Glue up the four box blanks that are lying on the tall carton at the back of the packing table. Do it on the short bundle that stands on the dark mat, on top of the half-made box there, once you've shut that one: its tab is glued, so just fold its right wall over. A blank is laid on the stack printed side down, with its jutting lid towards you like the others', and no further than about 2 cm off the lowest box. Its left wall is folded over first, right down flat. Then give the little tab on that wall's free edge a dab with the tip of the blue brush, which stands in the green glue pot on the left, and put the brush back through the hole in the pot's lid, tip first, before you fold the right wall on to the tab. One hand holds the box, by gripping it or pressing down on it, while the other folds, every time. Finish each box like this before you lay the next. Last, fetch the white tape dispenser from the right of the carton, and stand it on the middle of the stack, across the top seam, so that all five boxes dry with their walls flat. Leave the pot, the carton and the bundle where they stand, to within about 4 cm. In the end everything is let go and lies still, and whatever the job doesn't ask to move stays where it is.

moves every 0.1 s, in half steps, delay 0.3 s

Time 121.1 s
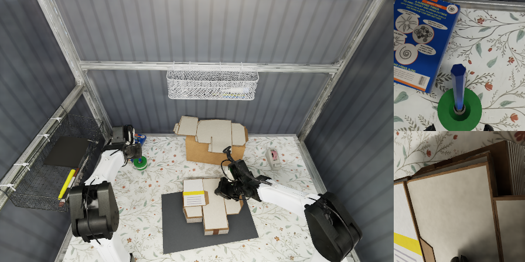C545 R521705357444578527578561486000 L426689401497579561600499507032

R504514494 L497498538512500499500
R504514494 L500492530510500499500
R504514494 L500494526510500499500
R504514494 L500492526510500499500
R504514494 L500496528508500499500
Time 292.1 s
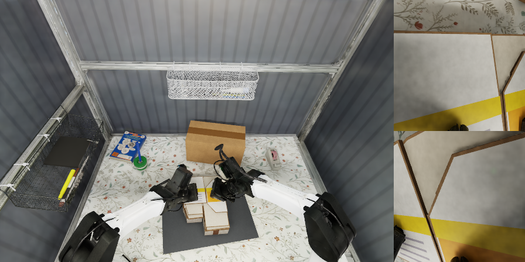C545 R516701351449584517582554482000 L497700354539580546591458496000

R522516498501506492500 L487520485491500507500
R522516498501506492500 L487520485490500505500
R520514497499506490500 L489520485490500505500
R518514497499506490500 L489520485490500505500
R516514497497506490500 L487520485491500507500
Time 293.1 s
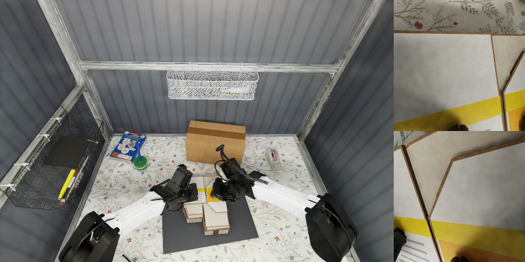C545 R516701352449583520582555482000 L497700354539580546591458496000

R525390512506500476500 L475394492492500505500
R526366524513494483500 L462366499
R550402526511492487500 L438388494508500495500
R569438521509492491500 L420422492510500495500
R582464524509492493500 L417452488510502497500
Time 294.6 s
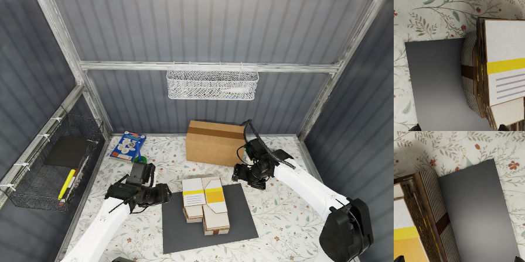C545 R550688360478595522595526482089 L464685342534586537592462504059

R545470537520486503500 L501470512516514497500
R559472540520488501500 L505468518518510497500
R544472535518490503500 L502468524518506497500
R541472543520488501500 L500468526518504497500
R542474551522486500500 L500468526518502497500
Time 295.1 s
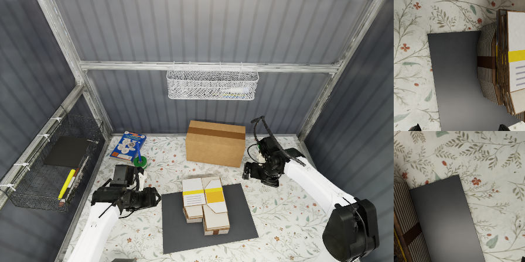C545 R565690364483596524596521483092 L458685338536586535592461502059

R556480562522488500500 L500468526518502499500
R542480559522490502500 L500470524516500499500
R535486569520488499500 L501476520514500499500
R532488581522488498500 L499484514508500499500
R543490595522488496500 L500494506
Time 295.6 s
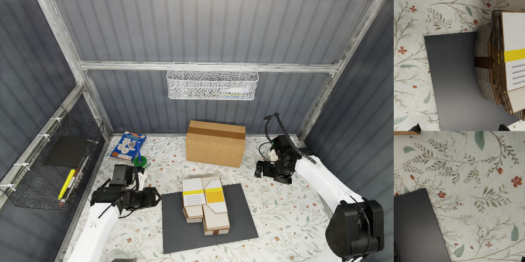C545 R579690367488596526597516484092 L458683340537585538592460499059

R536484585524490500500
R532484591524490498500
R527484596524488498500
R532488613524490496500
R525488596524492498500
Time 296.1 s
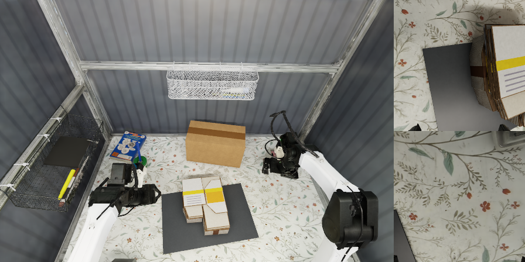C545 R588694375493596527599511487092 L458680341538583542591459498059

R523490594522492498500
R523490600524490498500
R526490614524492496500
R521492596522492498500
R518490586520492499500
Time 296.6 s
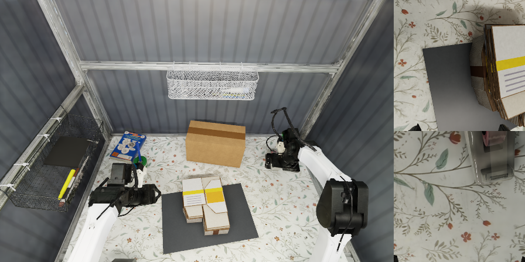C545 R595698388498595530599505490092 L458680341538583542591459498059

R514484579520492499500
R512482579522494500500
R511484571520494501500
R507486563518494501500
R506482561518494503500
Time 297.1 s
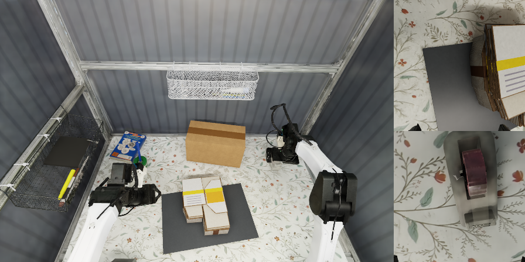C545 R600701399503594534600500491092 L458680342538583541591459498059

R504482556518494503500
R504480554518494503500
R504482552516494503500
R504482552516494503500
R501482546516494505500
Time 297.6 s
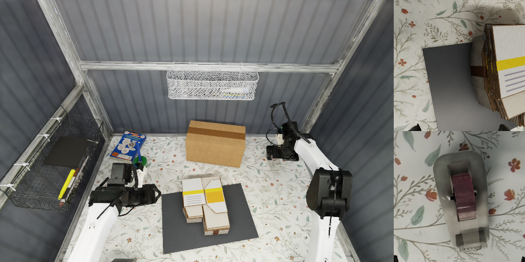C545 R602703403505594535600498492092 L458680342538583541591459498059

R497482540516494507500
R495480536516494507500
R495480536516496507500
R493480536516496507500
R493480536516496507500
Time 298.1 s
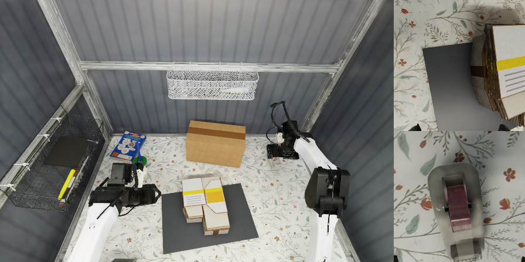C545 R604703405506593536600496492092 L458681341538583541591459498059

R494480534514496507500
R494486526512496505500
R493492516506496504500
R494500506
R496502502
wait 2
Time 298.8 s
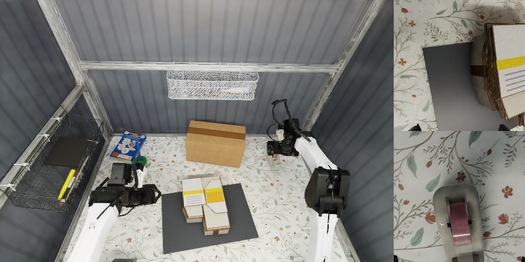C545 R603700410503591542600499494092 L458681341538583541591459498059

hold
hold
hold
hold
R500502496
R504526504498488500500
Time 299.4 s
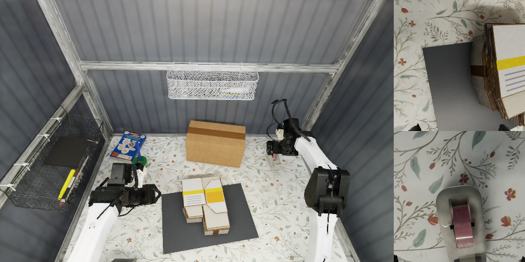C545 R603701410503591542600500494092 L458681341538583541591459498059

R505548512500474500500
R507564519500472500500
R505566518502474500500
R497544514502482500500
R491536511502488500500
R491532511502492500500
R493534510
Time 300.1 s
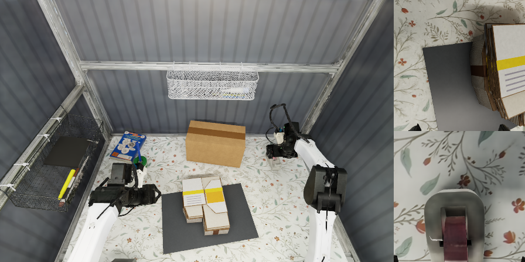C545 R605710412498591540600500507092 L458681341538583541591459498059

R494528506
R492524503
R492522503
R492526503
R492534501
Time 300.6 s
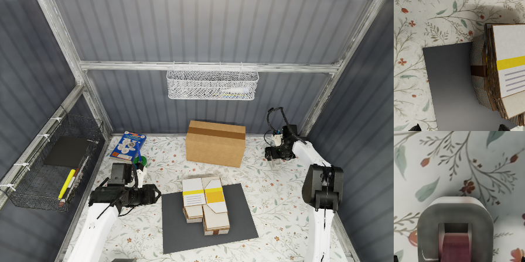C545 R605714414497591541600499509092 L458681341538583541591459498059

R492534499
R490528499
R490520497
R490516497
R490516495
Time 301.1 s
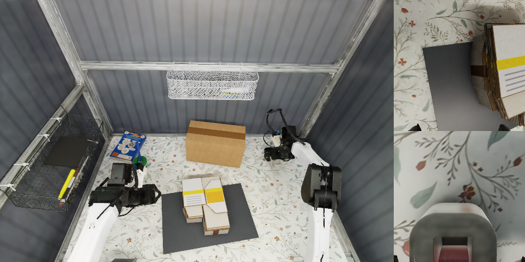C545 R605717415497591542600499509092 L458681341538583541591459498059

R490516493
R490516493
R490516493
R492512495
R496506498
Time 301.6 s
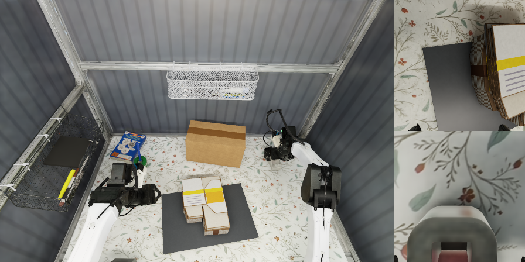C545 R605718415497591542600499509092 L458681341538583541591459498059

hold
hold
R500496502500500500482
R500494502500500500482
R500494502500500500460
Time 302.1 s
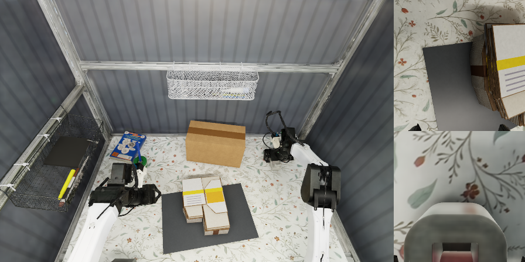C545 R605720415496591541600500510092 L458681341538583541591459498059

R500494502500500500460
R500494502500500500460
R504494502500500498460
R504494502500500498460
R504494502500500498460
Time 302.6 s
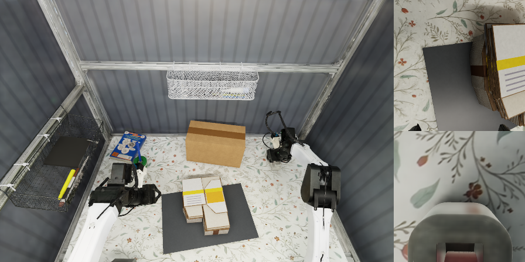C545 R604720415495591541600501510054 L458681341538583541591459498059

R504494502
R504494502
R504494502
R504494502
R502494502
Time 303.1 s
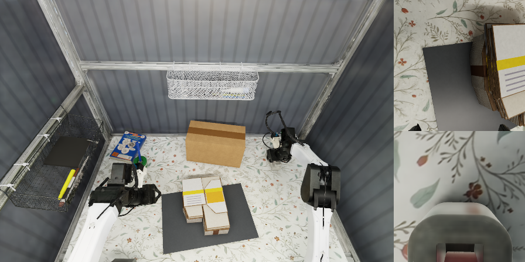C545 R604720415495591541599501510054 L458681341538583541591459498059

R502494502
R502494502
R502494502
R500494502
R500494502
R500494502
R502494502
R502494502
R502494502
R500494502
R500494502
R502460498
R502424494
R497392486
R489362487510498501490
R475354482520488501490
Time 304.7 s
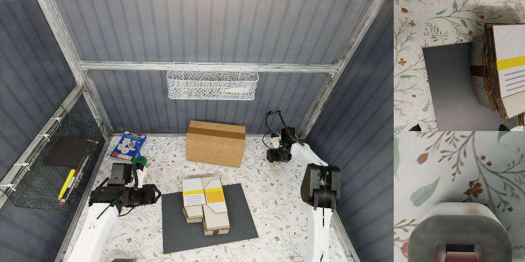C545 R605719413496593537599500511054 L458681341538583541591459498060

R476356496526490502490
R463350487530482504490
R451358478532474506490
R451382480528476506490
R444388474527472510490
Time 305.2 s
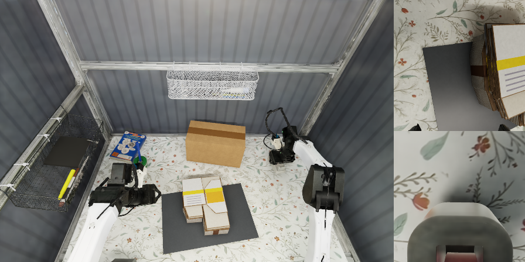C545 R604712405497596529599499515054 L458681341538583541591459498060

R438390473529470510490
R433388461529466510490
R440390474529472510490
R436388475531470512490
R436392469529468514490
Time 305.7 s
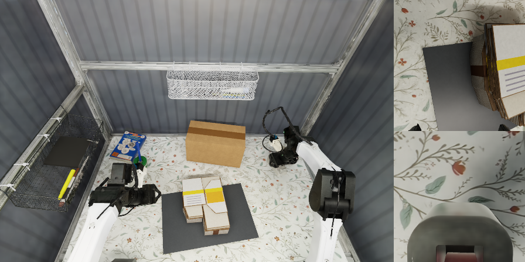C545 R597705393492596527595499530054 L458681341538583541591459498060

R431396453525466514490
R438404463525472514490
R431408463525470514490
R425412460523468516490
R417414450521464516490
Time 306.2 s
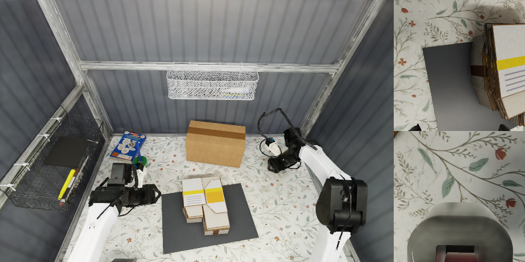C545 R590696383486595528588499547054 L458681341538583541591459498060

R429420461521470516490
R423422460521470518490
R419424460519468517490
R409426453519464517490
R421432462517470519490
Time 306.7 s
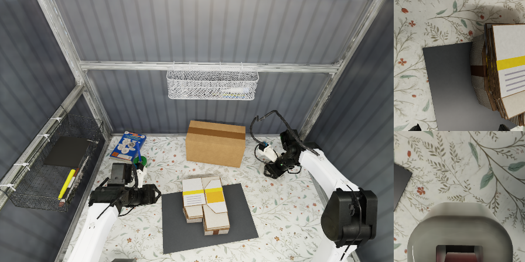C545 R580690374480594527579499562054 L458681341538583541591459498060

R416436464517470519490
R412440464517470519490
R401440461517466519490
R416442466515472519490
R414444470515472521490
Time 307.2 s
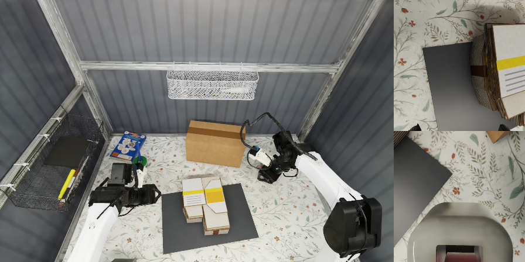C545 R569686367475594523566499575054 L458681341538583541591459498060

R410446473515472521490
R398444472515470519490
R407444477515474521490
R405444483513474521490
R404444491512474523490
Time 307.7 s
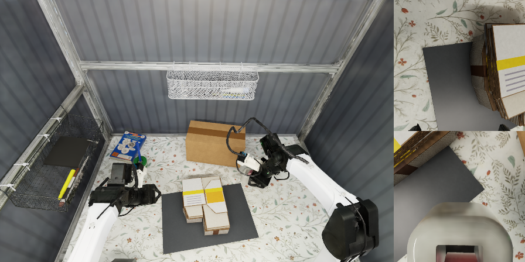C545 R555685360471594518550499586054 L458681341538583541591459498060

R392444492512470523490
R400454495512474523490
R399464489507474521490
R397466486505472520490
R386464490507470521490
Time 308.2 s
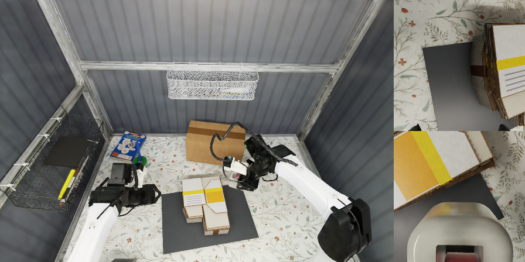C545 R540682356467593514534498594054 L458681341538583541591459498060

R400460491508474523490
R401464487506472523490
R405468489504470522490
R404470493504468522490
R416470492502474524490
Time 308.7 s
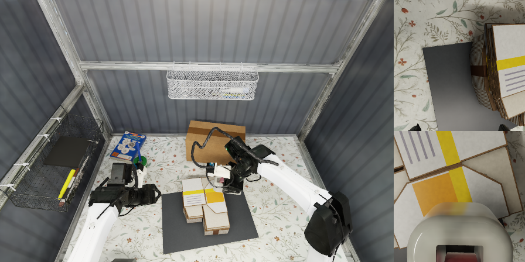C545 R526684353466594508517498598054 L458681341538583541591459498060

R427468487500476524490
R435466485500480524490
R437464487500480524490
R437464487500482524490
R441464488500484524490
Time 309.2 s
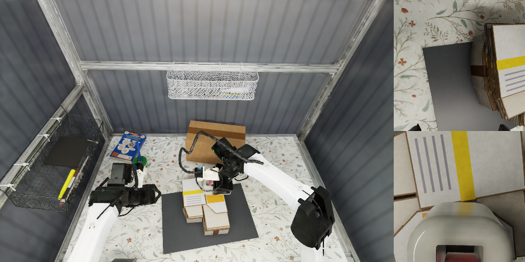C545 R517687353466594503503498600054 L458681341538583541591459498060

R445464488500486524490
R447462486498486524490
R445462488498486524490
R445462488498486524490
R451460486498490524490
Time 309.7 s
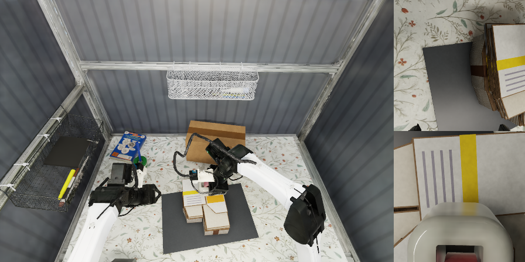C545 R512688352466594500495497600054 L458681341538583541591459498060

R457458485498492524490
R463456485498494524490
R463456487498496524490
R465456487498496524490
R465454487498496524490
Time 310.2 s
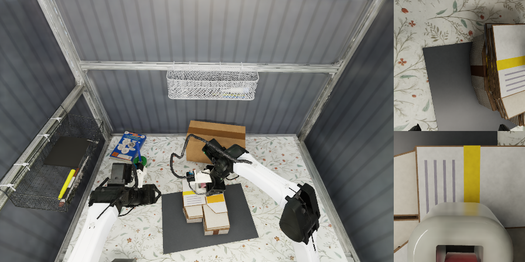C545 R510689352466594499490497599054 L458681341538583541591459498060

R465456489498496524490
R471458492498498522490
R478464494501498518490
R488472495501500512490
R494476498501502508490
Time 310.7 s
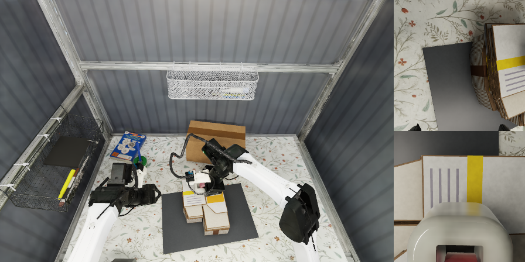C545 R507687351461592497489498599054 L458681341538583541591459498060

R498480498
R500486498
R502494498
R502502500
R502508500
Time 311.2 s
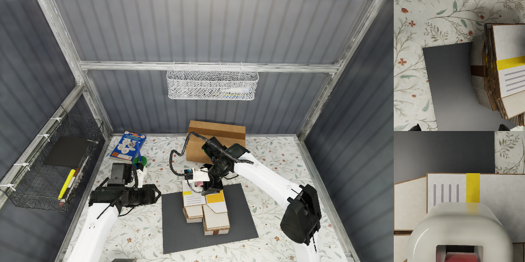C545 R505684351456590498489497599054 L458681341538583541591459498060

R502512500
R502512500
R502530500
R502548500
R504560498
R502552500
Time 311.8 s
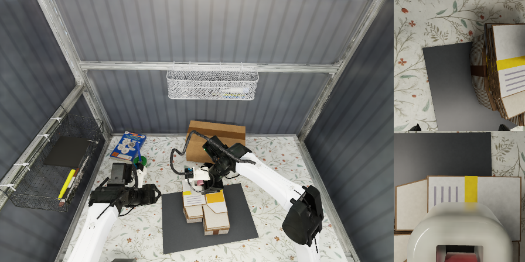C545 R505683351455589499489496599054 L458681341538583541591459498060

R500534506
R495520510502500500490
R495516508
R500520506498500498490
R502520502
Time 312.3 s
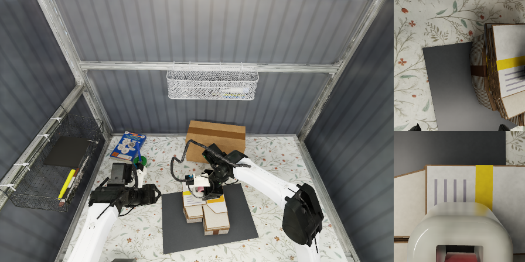C545 R506693350456590496489499599054 L458681341538583541591459498060

R504528500496500496490
R504534498494500494490
R504540498492500493490
R506542498493500491490
R506540498493500491490
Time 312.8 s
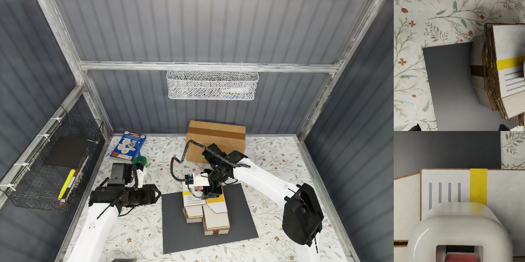C545 R505693351456590498489497599054 L458681341538583541591459498060

R506540498493500491490
R506540498493500491490
R506540498493500491490
R506540498493500491490
R506538498492500493490
R506530498494500494490
R504516498
R504506500
R504506500
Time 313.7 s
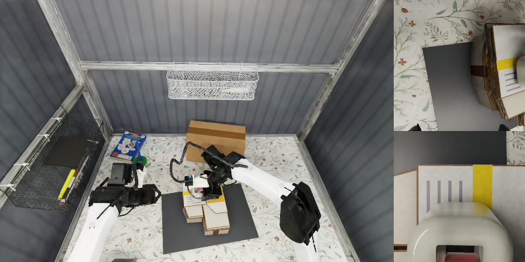C545 R505698350458590495489500599054 L458681341538583541591459498060

R504506500498500498533
R504506500498500498532
R504506498498500498527
R512512495499500492500
R515516493497500492500
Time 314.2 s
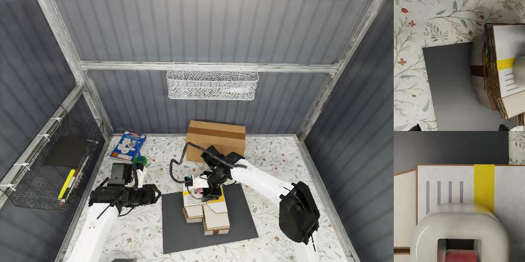C545 R504697351455589495489500599084 L458681341538583541591459498060

R514514495497500492500
R516488495499500492500
R518460495499500492500
R516432499500500494500
R516418501
R534424498498502494500
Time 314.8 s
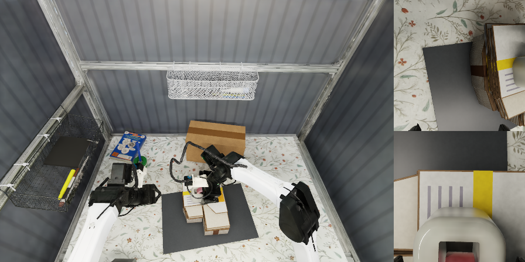C545 R505695350456590494488501599084 L458681341538583541591459498060

R552432496497502492500
R581456494495502492500
R597470493497502492500
R605478492
R601480489
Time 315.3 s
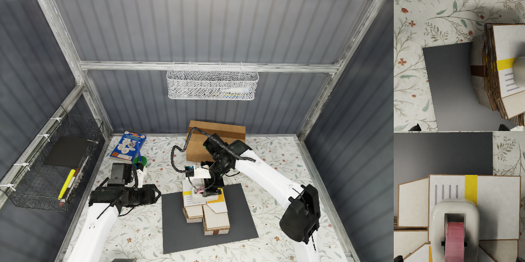C545 R508680352456590495489500599084 L458681341538583541591459498060

R597484489
R593488489
R593488487498494502500
R591488487498494502500
R583488484498492502500
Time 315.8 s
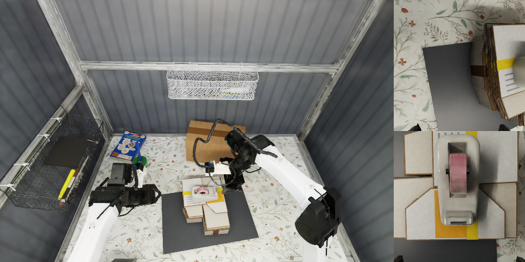C545 R528677353459591497492500600084 L458681341538583541591459498060

R559490482498492502500
R548492479496492502500
R542494479496494502500
R543494481496496502500
R539492481
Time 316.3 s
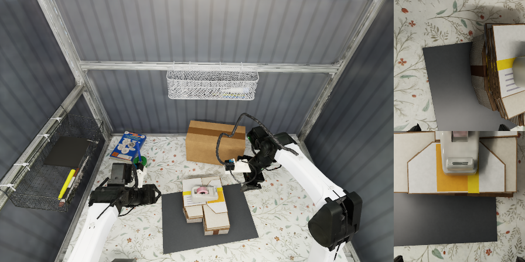C545 R543675354458591497490499600084 L458681341538583541591459498060

R532492480
R526494480496496502500
R524496480494496502500
R521496482494498502500
R521494482
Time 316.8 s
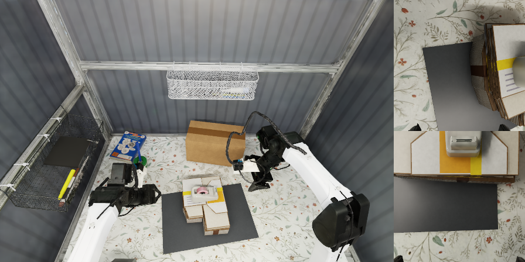C545 R550674354458591497490499599084 L458681341538583541591459498060

R519494481
R515494481
R509494483
R505494482
R503494482
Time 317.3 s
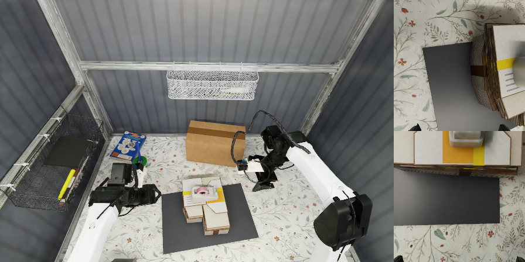C545 R554675354459591496489499599084 L458681341538583541591459498060

R503494482
R503494482
R503496484
R503498488
R500502494
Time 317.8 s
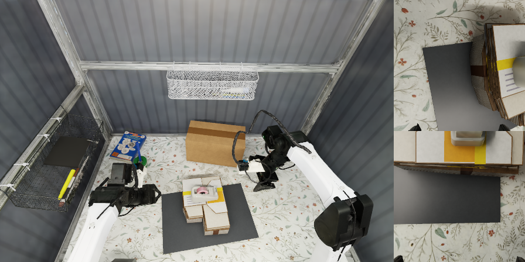C545 R554674353458591495489500599084 L458681341538583541591459498060

hold
hold
hold
hold
hold
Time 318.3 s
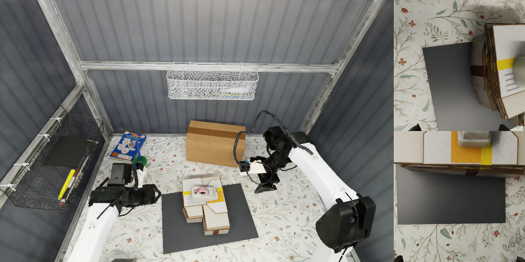C545 R554674351458590494489501599084 L458681341538583541591459498060

hold
hold
hold
hold
hold
